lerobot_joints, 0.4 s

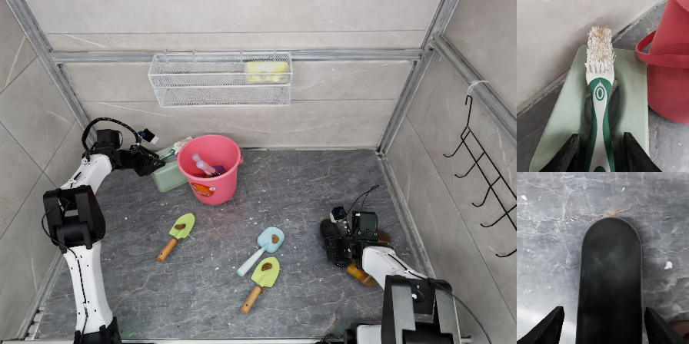R joints -6 77 30 -11 -12 -17, 301 -305 37, 53 14 -84, 24 -97 -2, 70. L joints 11 138 117 -34 43 44, 595 295 113, 54 -61 -58, -74 -67 1, 40. Camera -129 -64 888, 65 0 -76, -1 -100 -1
{"right_j1.pos": -5.5, "right_j2.pos": 77.4, "right_j3.pos": 29.7, "right_j4.pos": -10.8, "right_j5.pos": -11.6, "right_j6.pos": -16.6, "right_grip.pos": 78, "left_j1.pos": 10.5, "left_j2.pos": 137.8, "left_j3.pos": 117.1, "left_j4.pos": -33.8, "left_j5.pos": 43.5, "left_j6.pos": 43.9, "left_grip.pos": 45}

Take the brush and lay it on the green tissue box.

{"right_j1.pos": -5.5, "right_j2.pos": 77.5, "right_j3.pos": 29.5, "right_j4.pos": -9.4, "right_j5.pos": -10.8, "right_j6.pos": -16.0, "right_grip.pos": 78, "left_j1.pos": 11.6, "left_j2.pos": 134.5, "left_j3.pos": 119.9, "left_j4.pos": -45.6, "left_j5.pos": 42.6, "left_j6.pos": 45.8, "left_grip.pos": 45}
